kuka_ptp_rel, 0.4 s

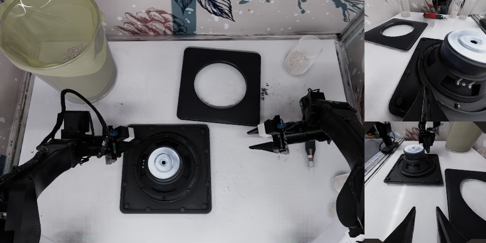R joints -6 118 77 -67 -60 -109, 335 -194 98, -5 88 -48, 100 6 0, 41. L joints 0 107 50 -14 59 66, 333 157 56, 16 -85 -50, -98 -20 3, 7. Camera 147 2 848, 31 1 -95, 0 -100 -1

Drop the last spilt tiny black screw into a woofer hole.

R: GRIP(40.4)
L: PTP_REL {A1 -1.78, A2 0.45, A3 -0.76, A4 3.75, A5 -0.65, A6 -3.08}
L: GRIP(0.0)
